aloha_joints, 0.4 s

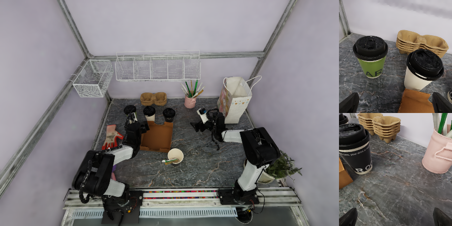R joints 13 104 47 31 -25 -12, 444 -128 97, 70 60 -40, 65 -76 1, 93. L joints -14 83 29 37 -21 -13, 406 259 142, 95 11 -30, 16 -98 14, 93. Camera -117 50 866, 63 1 -77, -1 -100 -2
[-0.253, 1.457, 0.511, 0.645, -0.363, -0.233, 1.00, 0.227, 1.823, 0.823, 0.547, -0.443, -0.211, 1.00]

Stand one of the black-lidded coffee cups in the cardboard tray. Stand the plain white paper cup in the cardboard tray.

[-0.329, 1.721, 0.698, 0.681, -0.335, -0.101, 1.00, 0.331, 2.111, 1.326, 0.261, -0.787, -0.374, 1.00]
